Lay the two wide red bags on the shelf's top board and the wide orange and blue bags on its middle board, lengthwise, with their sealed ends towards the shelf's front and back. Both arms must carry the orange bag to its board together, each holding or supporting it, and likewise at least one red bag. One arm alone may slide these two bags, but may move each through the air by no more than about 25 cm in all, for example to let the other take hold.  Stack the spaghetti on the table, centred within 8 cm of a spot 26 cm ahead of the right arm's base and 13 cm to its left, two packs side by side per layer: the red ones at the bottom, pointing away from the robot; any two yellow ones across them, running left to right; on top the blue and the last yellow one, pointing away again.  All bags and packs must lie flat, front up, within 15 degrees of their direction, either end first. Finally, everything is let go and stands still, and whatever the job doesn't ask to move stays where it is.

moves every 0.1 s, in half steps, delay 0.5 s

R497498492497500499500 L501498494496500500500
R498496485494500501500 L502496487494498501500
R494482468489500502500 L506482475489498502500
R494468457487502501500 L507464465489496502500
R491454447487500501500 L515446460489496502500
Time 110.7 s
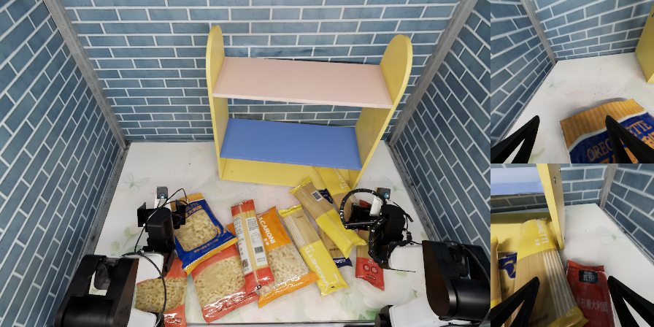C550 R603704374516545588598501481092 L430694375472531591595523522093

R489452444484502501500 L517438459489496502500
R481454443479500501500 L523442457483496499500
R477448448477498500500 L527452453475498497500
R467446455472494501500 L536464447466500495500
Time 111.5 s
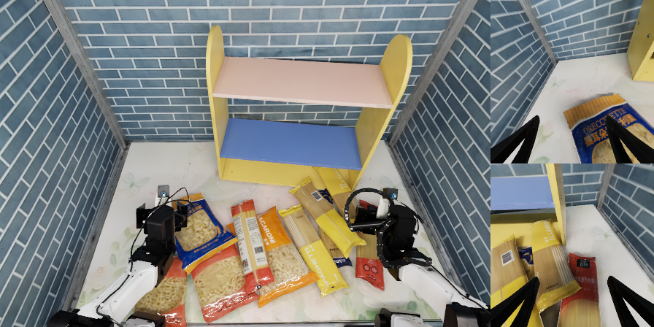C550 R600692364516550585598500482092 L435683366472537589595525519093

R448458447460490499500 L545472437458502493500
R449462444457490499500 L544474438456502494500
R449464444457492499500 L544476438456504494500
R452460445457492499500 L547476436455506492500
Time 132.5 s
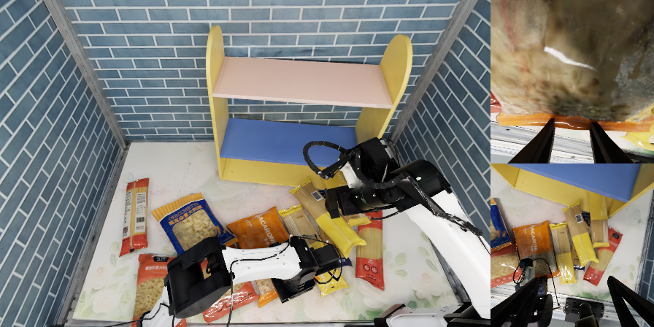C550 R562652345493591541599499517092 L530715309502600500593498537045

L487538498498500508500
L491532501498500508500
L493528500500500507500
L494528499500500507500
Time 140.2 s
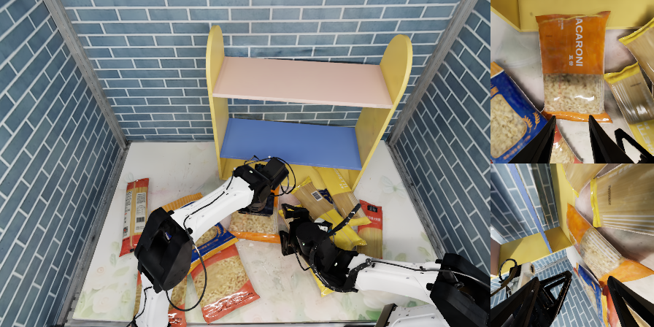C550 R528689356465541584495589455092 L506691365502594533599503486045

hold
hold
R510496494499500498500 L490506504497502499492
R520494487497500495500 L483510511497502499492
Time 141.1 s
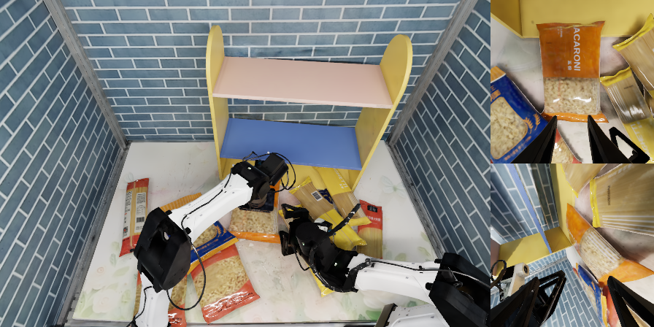C550 R528689355465541584495589455092 L507688367504594535599501486040

R530500479494496494500 L431564540488504500493
R517516485493496493500 L461574529494504499500
R510520489493496493500 L485576526
R506516491494496494500 L500580512
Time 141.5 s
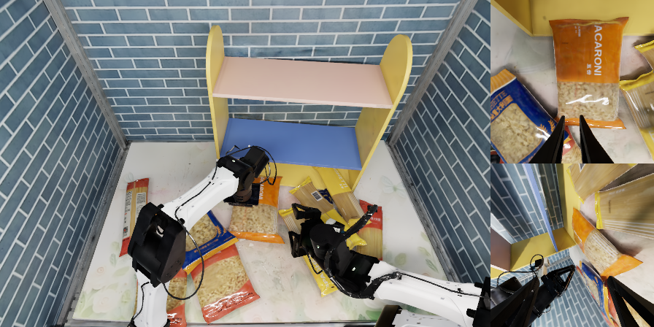C550 R535681351465538585493590457092 L495692373503596529599501487017

R506510494495496496500 L506580506501504497500
R504508495496496498500 L504570500
R504508495 L503558498499500498500
R503506493 L511538498
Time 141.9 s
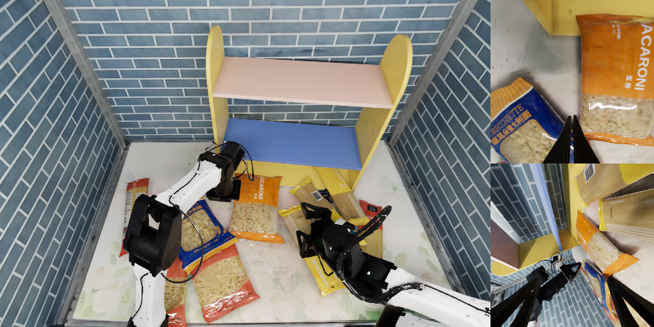C550 R539677349465538586493590457092 L482700380502597523599501488003

R501506494 L521524499
R501504497 L530518495
L537514491
L541510491
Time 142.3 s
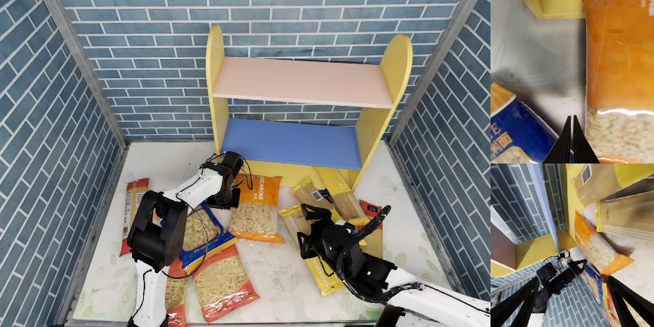C550 R540678349465539585494590456092 L482712379502598521599501486003

L542504495
L528492499502496499500
L521484496
L515462493500498500500
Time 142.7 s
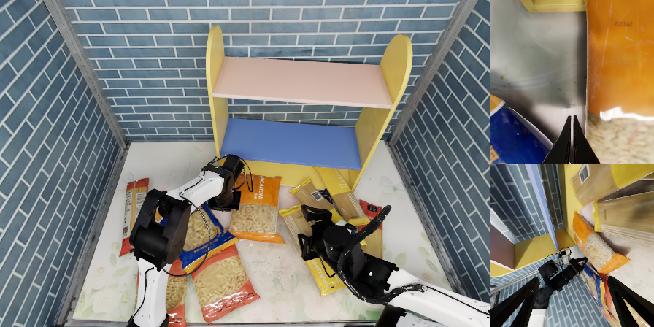C550 R540679348464540584495589455092 L483715379502598521599501486003

L511444491
L515424486503498498500
L516416476510496496500
L531420455519492493540
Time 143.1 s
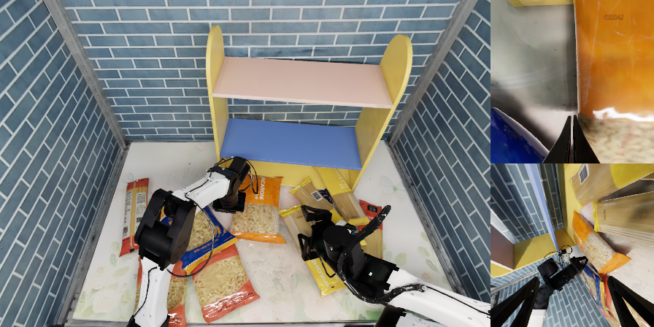C550 R540679348464541584495589455092 L486715379501598521599502486003

L546422441531488490540
L557446413537488491524
L563468400541486494500
L562482403536488494500
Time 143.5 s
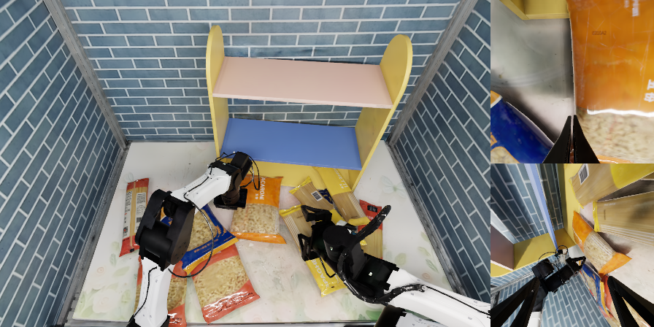C550 R540679348464541584495589455092 L488710379501598520599502486003

L557484410534492493500
L543482440528492492500
L529482459524492492500
L512480485519490493500
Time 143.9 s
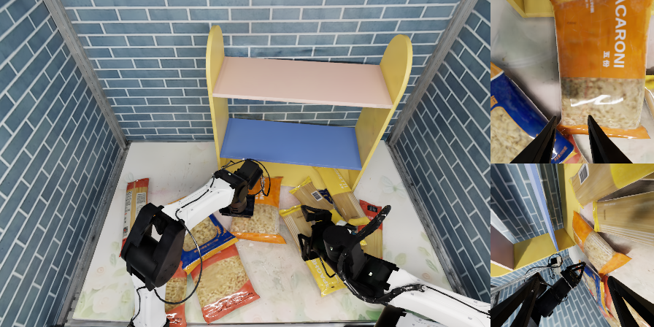C550 R540679348464541584495589455092 L495702366503595530599501486044

L502482499515490493500
L496482505513492494500
L496482505511492495500
L496484505511494495500
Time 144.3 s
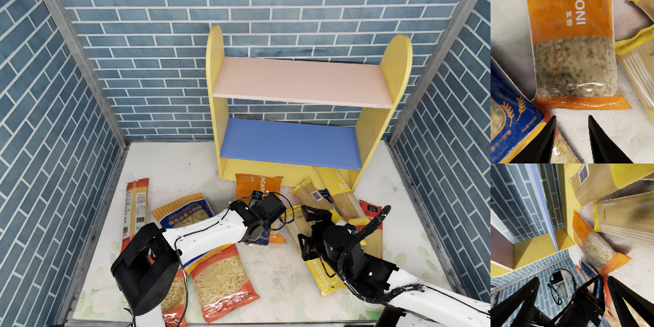C550 R540679348464541584495589455092 L505702349504592539598503482044

L496484505510494496500
L496486505507496496500
L499490503505498497500
hold
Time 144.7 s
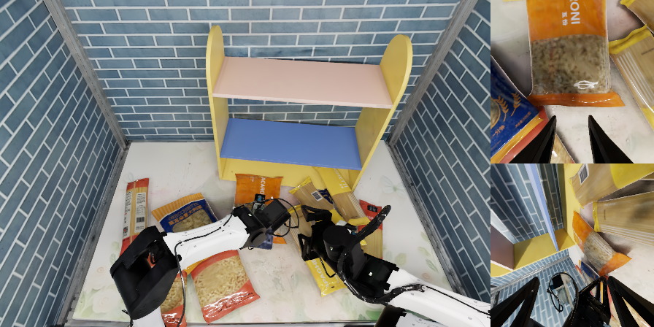C550 R540679348464541584495589455092 L506702348505591542599502484044

hold
hold
hold
hold
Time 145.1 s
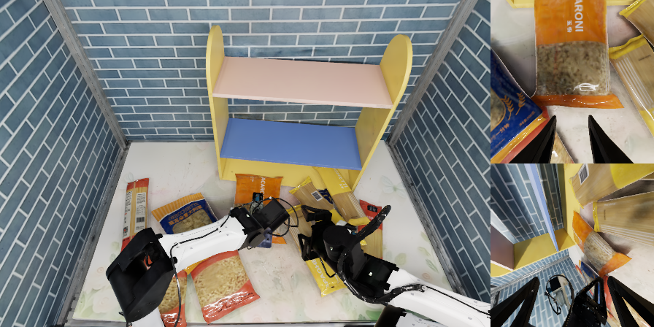C550 R540679348464541584495589455092 L505700348505589546599501487044

L504508502503500498500
L507516507507500496500
L512532516513500494500
L518542524518500491500
L511558521516500492500
L504572518511502498500
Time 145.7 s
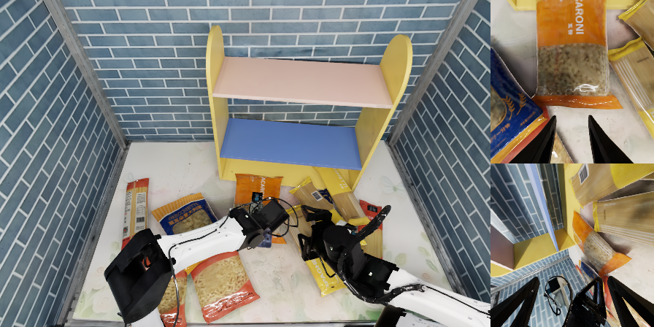C550 R540679348464541584495589455092 L505700349505588547599501487044

L502572515507502503500
L502564515
L502544515502502503500
L502532515
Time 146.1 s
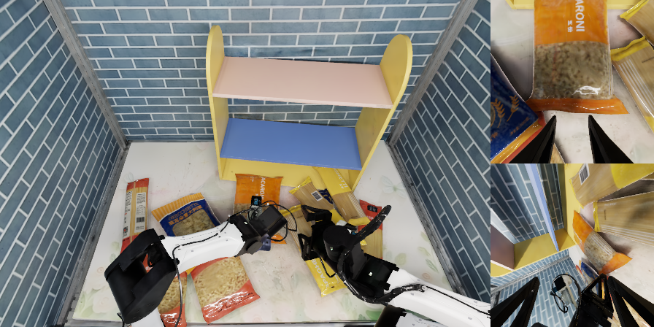C550 R540679348464540584495589455092 L505705349507586551599499487044

L501524513
L500520507
L496520505499502506500
L493520504497502507500
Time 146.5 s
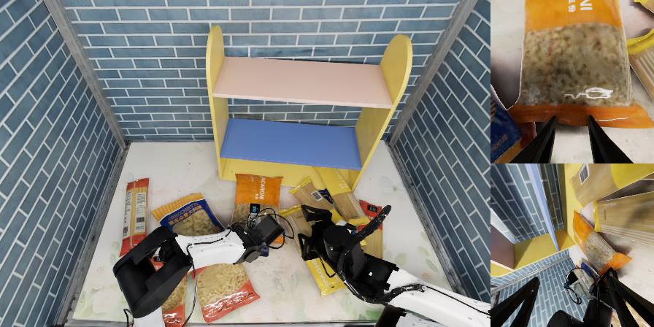C550 R540679348464540584495589455092 L505714350507584553599499488044

L493520504497502507500
L492520503497502507500
L493518504497502507500
L495510503
